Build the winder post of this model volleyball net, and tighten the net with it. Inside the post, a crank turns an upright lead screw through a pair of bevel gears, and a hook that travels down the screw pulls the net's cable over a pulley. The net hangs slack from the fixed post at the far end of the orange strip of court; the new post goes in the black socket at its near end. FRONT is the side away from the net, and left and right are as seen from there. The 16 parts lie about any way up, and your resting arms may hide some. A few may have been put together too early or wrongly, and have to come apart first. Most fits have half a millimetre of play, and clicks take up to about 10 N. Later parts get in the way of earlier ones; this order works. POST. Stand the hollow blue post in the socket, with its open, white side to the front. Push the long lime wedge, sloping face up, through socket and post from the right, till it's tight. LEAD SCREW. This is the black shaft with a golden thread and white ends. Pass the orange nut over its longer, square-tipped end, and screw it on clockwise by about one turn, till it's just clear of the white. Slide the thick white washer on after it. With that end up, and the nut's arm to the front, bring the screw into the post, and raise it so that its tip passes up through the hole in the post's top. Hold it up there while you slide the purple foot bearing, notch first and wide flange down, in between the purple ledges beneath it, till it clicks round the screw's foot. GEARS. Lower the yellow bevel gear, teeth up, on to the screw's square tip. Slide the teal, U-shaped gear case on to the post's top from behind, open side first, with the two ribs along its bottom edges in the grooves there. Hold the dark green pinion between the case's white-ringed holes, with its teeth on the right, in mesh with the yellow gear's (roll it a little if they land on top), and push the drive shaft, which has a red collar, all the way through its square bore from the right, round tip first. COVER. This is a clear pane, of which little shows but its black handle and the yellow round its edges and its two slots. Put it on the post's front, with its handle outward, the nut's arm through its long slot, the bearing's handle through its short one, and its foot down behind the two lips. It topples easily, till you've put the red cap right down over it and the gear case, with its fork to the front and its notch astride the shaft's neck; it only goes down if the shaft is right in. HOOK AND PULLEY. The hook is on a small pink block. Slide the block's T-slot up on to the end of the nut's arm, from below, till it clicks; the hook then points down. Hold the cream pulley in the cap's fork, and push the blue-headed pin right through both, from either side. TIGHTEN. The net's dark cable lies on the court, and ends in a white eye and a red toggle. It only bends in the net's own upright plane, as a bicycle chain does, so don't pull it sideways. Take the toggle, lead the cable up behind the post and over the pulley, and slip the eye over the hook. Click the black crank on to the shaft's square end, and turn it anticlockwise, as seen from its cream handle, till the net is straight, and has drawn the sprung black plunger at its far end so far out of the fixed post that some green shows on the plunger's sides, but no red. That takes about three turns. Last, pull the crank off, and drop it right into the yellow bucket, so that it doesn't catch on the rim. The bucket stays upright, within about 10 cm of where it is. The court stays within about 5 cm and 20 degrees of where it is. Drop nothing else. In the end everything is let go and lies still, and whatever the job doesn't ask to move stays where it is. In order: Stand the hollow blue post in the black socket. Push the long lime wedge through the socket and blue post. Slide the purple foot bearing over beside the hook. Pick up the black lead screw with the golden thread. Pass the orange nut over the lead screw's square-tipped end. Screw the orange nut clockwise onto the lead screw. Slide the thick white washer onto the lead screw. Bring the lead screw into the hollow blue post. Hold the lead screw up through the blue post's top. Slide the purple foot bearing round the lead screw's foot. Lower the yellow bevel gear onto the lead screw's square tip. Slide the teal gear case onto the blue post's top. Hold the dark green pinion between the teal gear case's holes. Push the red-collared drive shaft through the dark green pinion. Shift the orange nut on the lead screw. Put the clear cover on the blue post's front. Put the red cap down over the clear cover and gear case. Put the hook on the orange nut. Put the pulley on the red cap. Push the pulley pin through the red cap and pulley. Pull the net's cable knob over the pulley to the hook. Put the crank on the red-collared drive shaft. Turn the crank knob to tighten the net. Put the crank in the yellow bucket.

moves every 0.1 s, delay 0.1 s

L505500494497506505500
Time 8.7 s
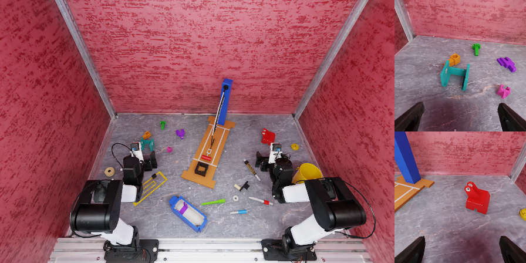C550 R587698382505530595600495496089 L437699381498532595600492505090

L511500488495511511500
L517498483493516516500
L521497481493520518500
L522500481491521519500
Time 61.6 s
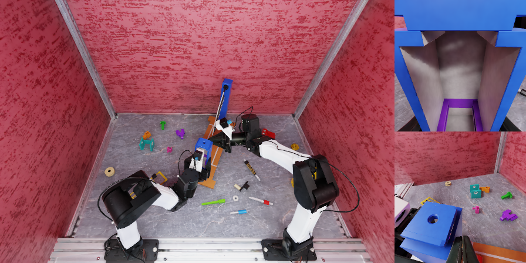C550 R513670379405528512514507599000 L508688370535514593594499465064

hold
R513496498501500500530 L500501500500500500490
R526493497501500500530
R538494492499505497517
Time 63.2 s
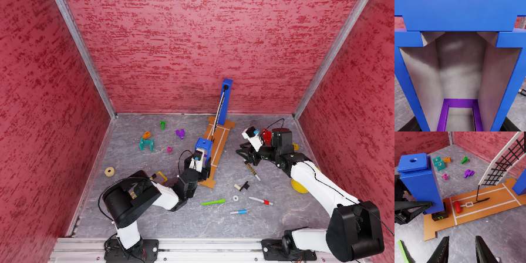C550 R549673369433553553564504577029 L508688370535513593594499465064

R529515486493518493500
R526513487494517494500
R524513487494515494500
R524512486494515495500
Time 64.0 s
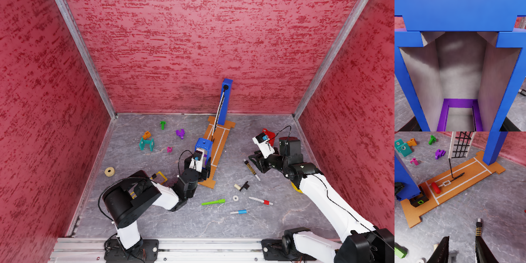C550 R562678365456564563582500557029 L508688370535513593594499465064

R512507490497508498500
R512507490498507498500
R511506490498507498500
R508506491498506499500
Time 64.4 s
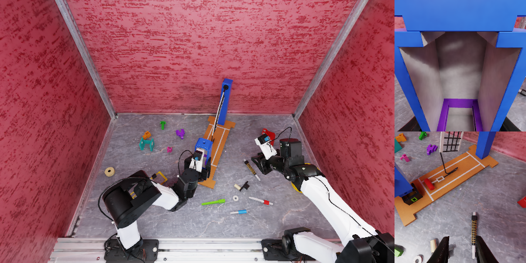C550 R564678364462566565585498553029 L508688370535513593594499465064

R506505492498504500500
R503504493499503501500
R502503494
R501503494
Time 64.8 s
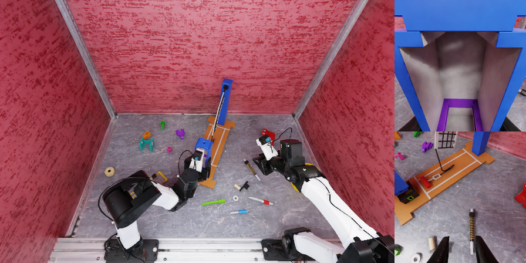C550 R566679363464567565587497550029 L508688370535513593594499465064

R501502494
R500502495
R500500497
hold
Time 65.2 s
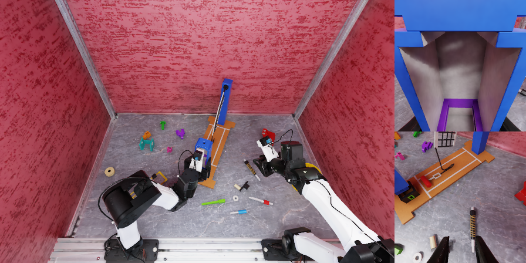C550 R566679361465567565587498549029 L508688370535513593594499465064

hold
hold
L501503499502501500490
L502505499503501499490
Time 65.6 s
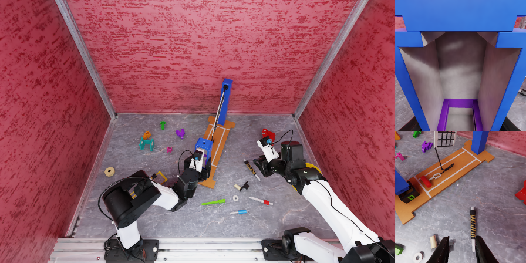C550 R566680361465567565587499549029 L508688370535513593594499465064

L502508498504501499490
L501506497503501499490
L500501496503501499490
L501497496503501500490
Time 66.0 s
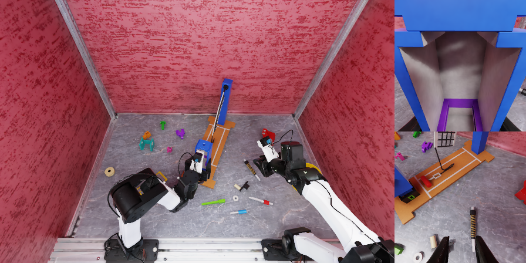C550 R566680361465567565587499549029 L508691370535511593594498465064

L501497497
L500500497
L500502497
L500503497
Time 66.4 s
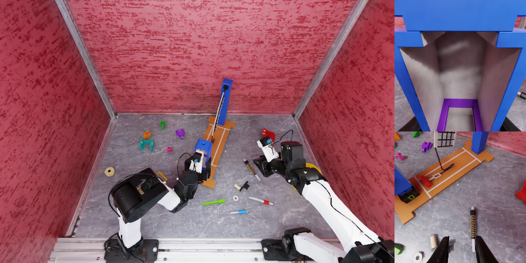C550 R566680361465567565587499549029 L508690370536509593593497465064

L500502498
hold
hold
hold
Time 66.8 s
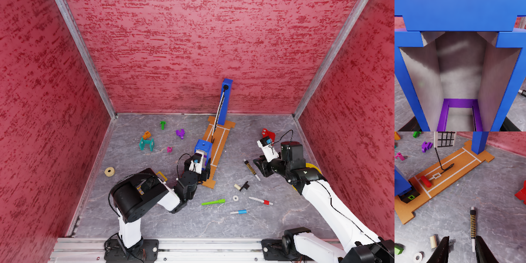C550 R566680361465567565587499549030 L508690370536509593593499464064

hold
L500503500
L500505500
L500507500
L501507500
L501506500
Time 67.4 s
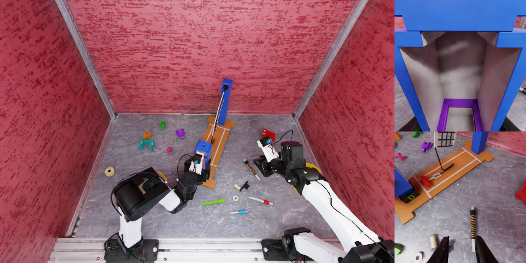C550 R566680361465567565587499549030 L508692370536509593593500464064

L500507500
L500506500
L501505500
L501502500
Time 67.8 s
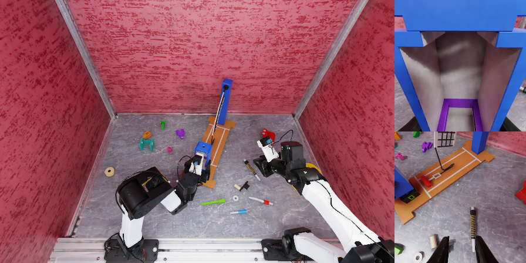C550 R566680361465567565587499549030 L508694370535509593593499464064

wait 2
L500504500
L500508500
L500509500
L500509500
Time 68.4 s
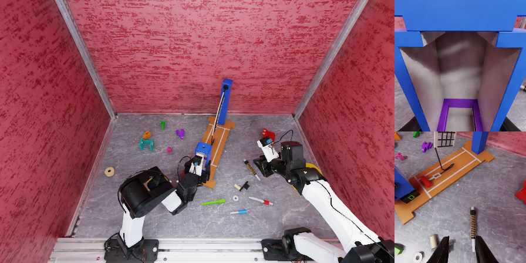C550 R566680361465567565587499549030 L508695370535509593593500464064

L500509500
L501508500
L501509500
L502510500
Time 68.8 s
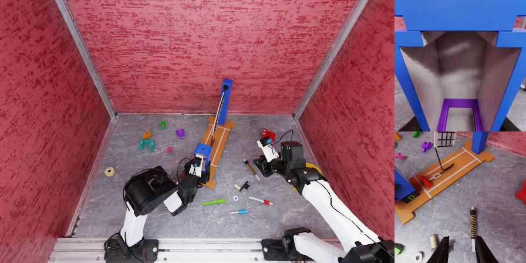C550 R566680361465567565587499549030 L508696370535507593594499465064

L502510500
L503509500
L503509500497501501490
L503509500497501501490
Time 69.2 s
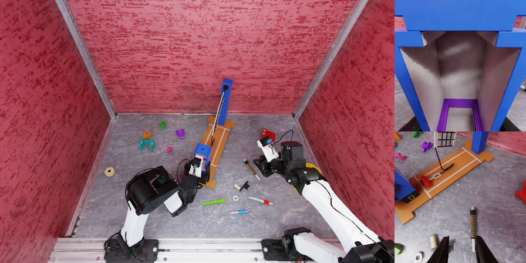C550 R566680361465567565587499549030 L508696370535506593594499465064

L503509501497501501490
L503509501497501502490
L503508501497501502490
L503508500497501502490
L502508500497501501490
L502507501497501501490
L502507501497501501490
L503507500497501501490
L502507500
L502507500497501501490
L502507500
L502507500
L502507500497501501490
L502508500499501501490
L500509499501501500490
L500509499
L501508499
L501509499
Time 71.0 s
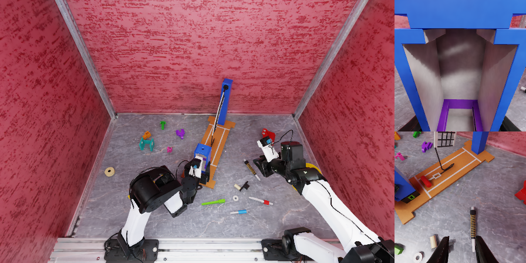C550 R566680361465567565587499549030 L508696370535503594594498465064

L501509499497501501490
L501509499497501501490
L501509499497501502490
L501509499497501502490
L501509499497501502490
L501509499497501501490
L501509499497501502490
L501509499497501502490
L501509499497501502490
L501509499497501502490
L501509499497501502490
L501509499497501502490
L501509499497501502514
L501509499497501502514
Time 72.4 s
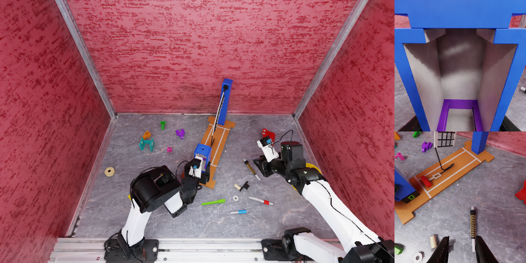C550 R566680361465567565587499549030 L508697370535503594594498465066

L500508499498501501511
hold
L498494499
L498493499
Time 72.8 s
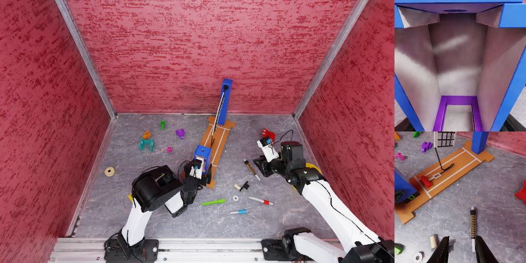C550 R566680361465567565587499549030 L509700370536508593593500464076

L498494499
L498494499
L496492494
L494491489
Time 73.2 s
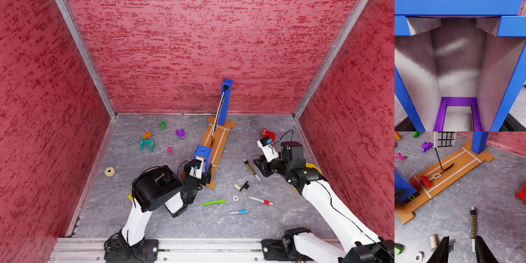C550 R566680361465567565587499549030 L508700369536506593593499464076

L492487484
L493479483
L494477483502499498500
L494483488
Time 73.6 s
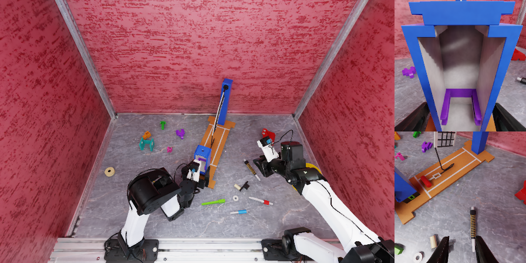C550 R566680361465567565587499549030 L506698365537507593593499463076

L494490491
L494495492499497501500
L494496492499497502500
L494495492
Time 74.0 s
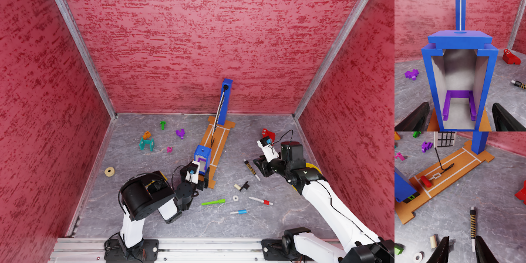C550 R566680361465567565587499549030 L505694361537505593593498463076

L494494493
L494494492
L495495494
L496497496
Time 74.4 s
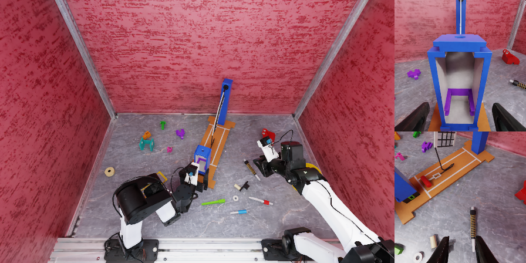C550 R566680361465567565587499549030 L504692359537505593593499463076

L497499499
L497500499
L497500499
L497500499
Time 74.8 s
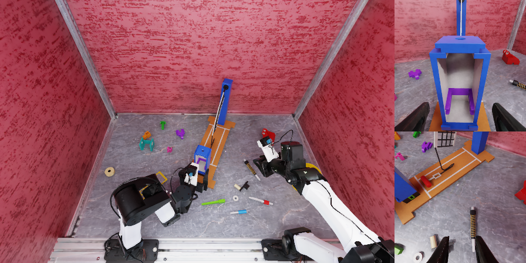C550 R566680361465567565587499549030 L504692358536505593593499464076

L498499499
hold
hold
hold
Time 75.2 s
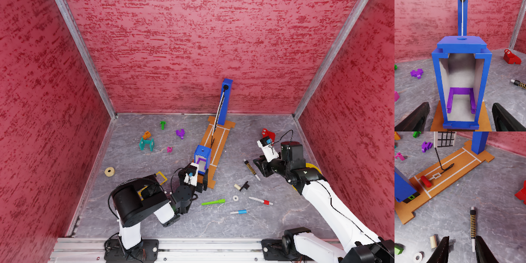C550 R566680361465567565587499549030 L503692358535506593594499465076

hold
hold
hold
L500504494498507502460
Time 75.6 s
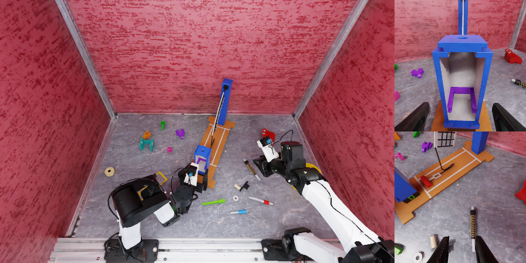C550 R566680361465567565587499549030 L503692358535506594594500465076

L500508488496514505460
L503511482495520507473
L507512479494524508494
L510516477494526509500
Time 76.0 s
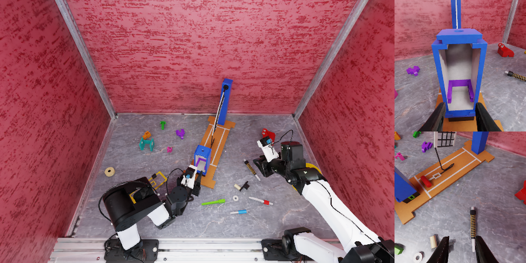C550 R566680361465567565587499549030 L502693354544511589590501456034

L511518475494527510500
L511520474493528511500
L511519473493528511500
L510519472493529511500
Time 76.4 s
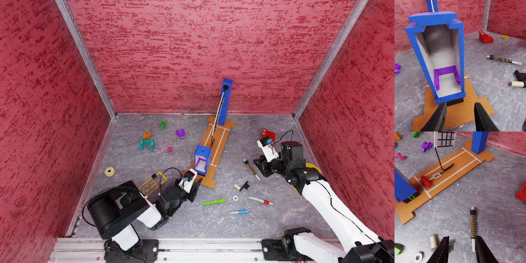C550 R566680361465567565587499549030 L503697348561520576577503437033

L510521470493529512500
L509524469493529512500
L508524468492530512500
L506524467492530512500
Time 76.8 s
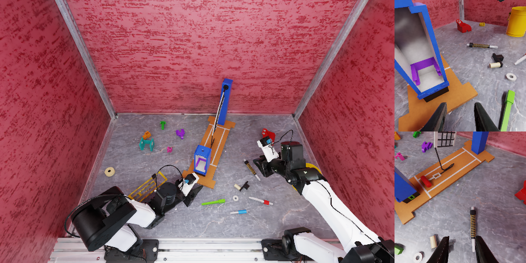C550 R566680361465567565587499549030 L504702340577532556557505418033

L506521467492530511500
L508518467493530510500
L509515469493529509500
L513514474495526507500
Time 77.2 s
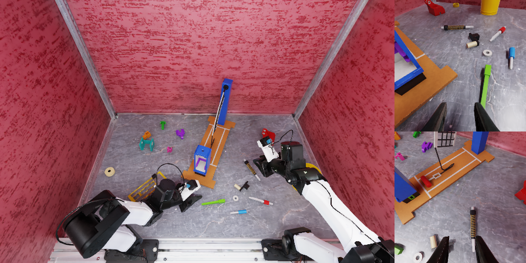C550 R566680361465567565587499549030 L504708333583544535538503408033

L516513479496521504500
L517512485497517503500
L515511488497513502500
L514505492499511500500
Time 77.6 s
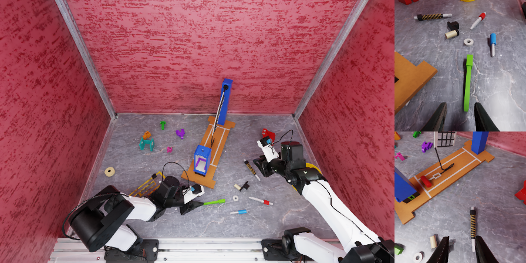C550 R566680361465567565587499549030 L507713327584551518521499402033

L513502496500508499500
L513502498500506499500
L514500500501505498500
L515499502502504497500
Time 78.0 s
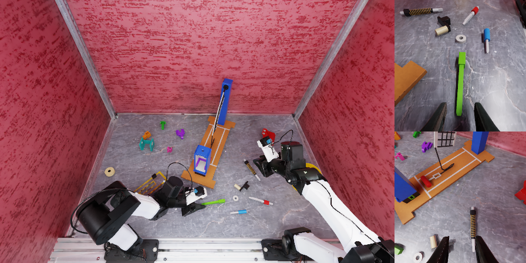C550 R566680361465567565587499549030 L509715326584553513517497402033

L515498504502503497500
L513497505502502497500
L510495506502501497500
L508494507502501497500
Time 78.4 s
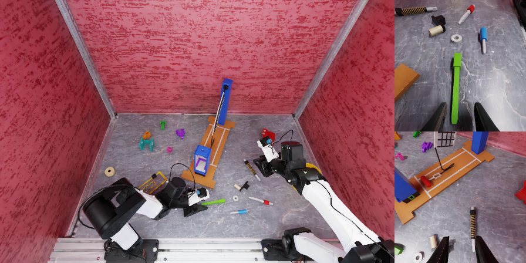C550 R566680361465567565587499549030 L511716325584552511515498401033

L507495506502501497500
L507495506502501497500
L506496505
L505496504
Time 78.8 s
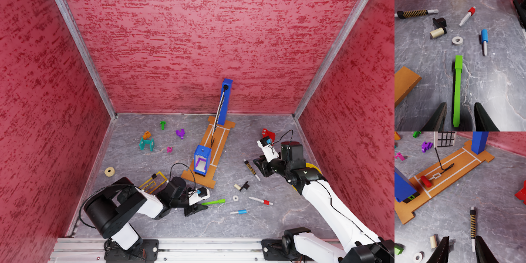C550 R566680361465567565587499549030 L512716326585552512515499401033

L504497502
L502498500
hold
hold
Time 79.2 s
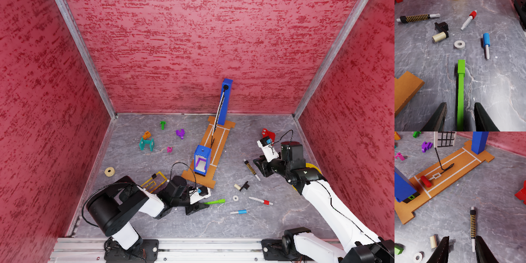C550 R566680361465567565587499549030 L513715327586550513515500401033

hold
hold
hold
hold
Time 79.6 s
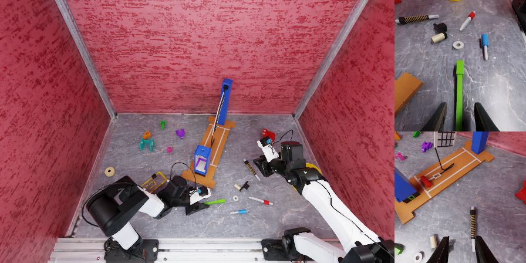C550 R566680361465567565587499549030 L513715327586550512514499401033

hold
L506504501
L512506503500499501500
L515507504
L515504506
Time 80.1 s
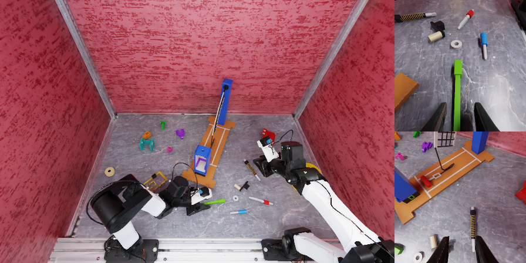C550 R566680361465567565587499549030 L515716326586550510512498401033

L511503508502497500500
L509503508502496500500
L508503508501497500500
L507502507501497500500
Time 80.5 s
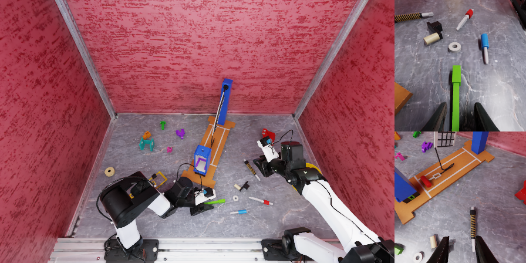C550 R566680361465567565587499549030 L519718326586551509512498401033

L507502507501497500500
L507503506501497501500
L505503505501497501500
L503502506501497501500
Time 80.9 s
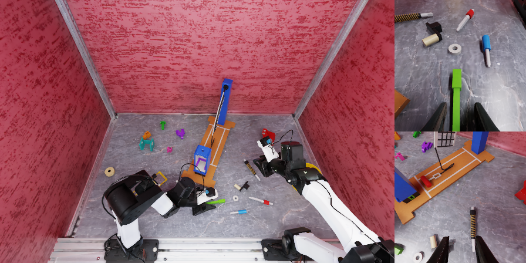C550 R566680361465567565587499549030 L521719327586550509512498401033

L501501505501497500500
L501501505501497500500
L500501504501497501500
L500501504501497501500
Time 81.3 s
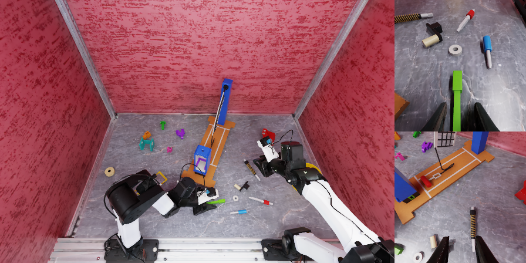C550 R566680361465567565587499549030 L521719327586550510512499401033

L500500503
L500500503
hold
hold
